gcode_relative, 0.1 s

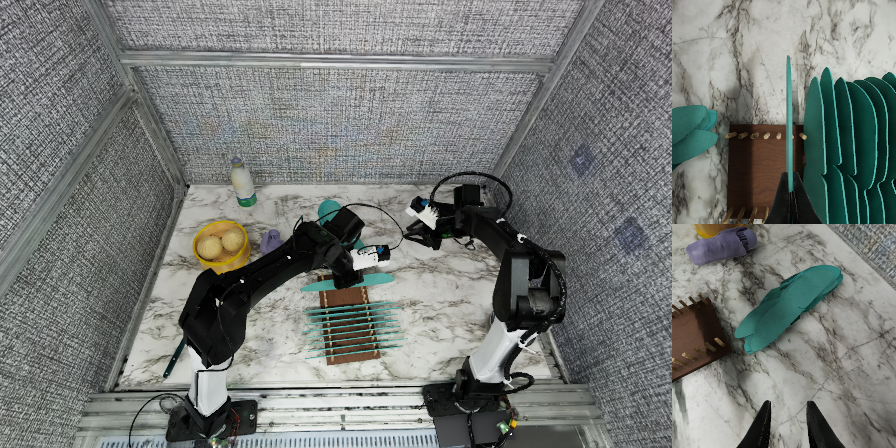R 414 -230 138, 36 69 -62, 88 -47 -1, 26. L 278 -62 137, 3 -49 -87, -100 -6 0, 2. Camera -123 50 896, 61 -7 -79, -8 -100 3

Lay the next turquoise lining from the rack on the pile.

T1 G91 G1 X0.0 Y0.0 Z0.0 A0.0 B0.0 C0.0 S25.6
T2 G91 G1 X0.0 Y0.0 Z0.0 A0.0 B0.0 C0.0 S0.0
